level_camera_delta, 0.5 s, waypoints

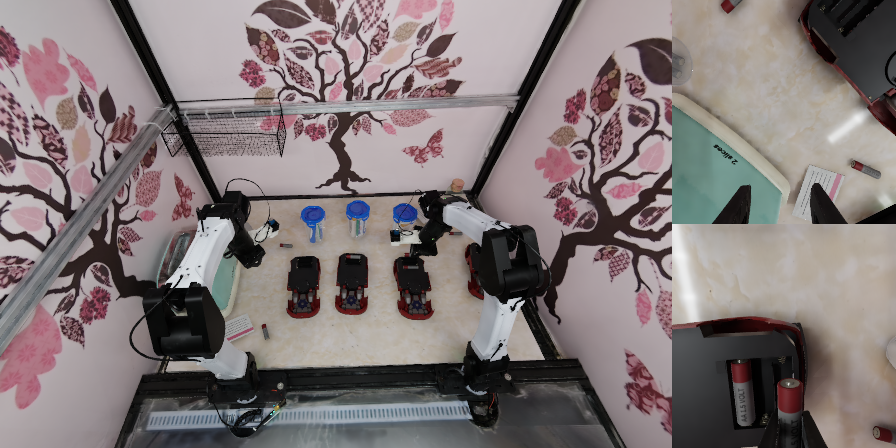R 244 772 525, -25 97 4, 7 -2 100, 13. L -268 679 452, 0 98 18, 72 13 -68, 39. Camera 860, -2 76 65, 100 3 0

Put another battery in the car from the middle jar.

R495509497498496503487 L500500500500500500499
